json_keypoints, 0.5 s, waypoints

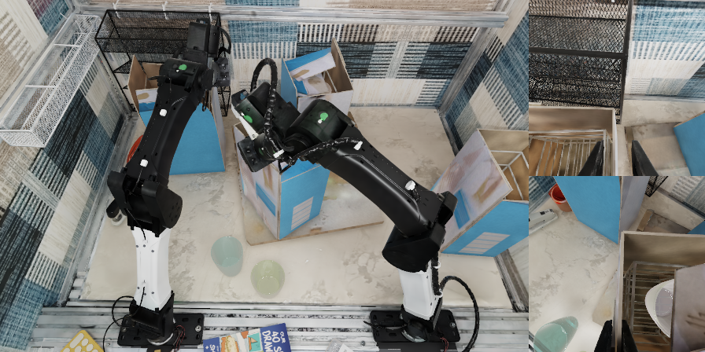R 305 70 312, 52 37 -77, 58 -82 0, 7. L 558 179 327, 82 4 -57, 4 -100 -1, 25. Camera -138 40 861, 56 1 -83, -1 -100 -2
{"right": {"points": [243.2, 26.1, 405.1, 297.4, 81.3, 312.4, 312.8, 59.5, 312.3]}, "left": {"points": [458.8, 174.6, 395.0, 558.6, 156.7, 327.0, 556.8, 201.4, 327.4]}}

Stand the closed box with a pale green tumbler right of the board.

{"right": {"points": [233.3, 15.6, 438.0, 299.4, 68.5, 352.4, 310.0, 51.5, 352.4]}, "left": {"points": [458.8, 174.7, 395.0, 558.8, 155.9, 327.3, 557.0, 202.0, 327.5]}}
